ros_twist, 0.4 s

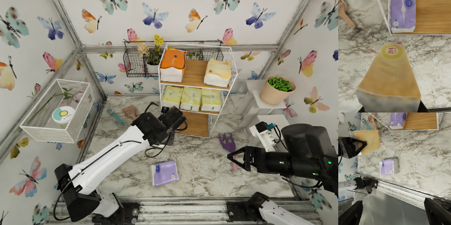R 125 -174 333, 39 57 -72, 12 -81 -57, 89. L 263 91 236, 44 -1 -90, -14 -99 -6, 37. Camera -51 62 797, 63 0 -78, -1 -100 0

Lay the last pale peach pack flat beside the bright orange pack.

right_twist: {linear: {x: 0.000, y: 0.000, z: 0.000}, angular: {x: 0.00, y: 0.00, z: 0.00}}
right_gripper: {position: 0.089}
left_twist: {linear: {x: -0.030, y: -0.098, z: 0.151}, angular: {x: 0.68, y: -0.82, z: -0.99}}
left_gripper: {position: 0.019}
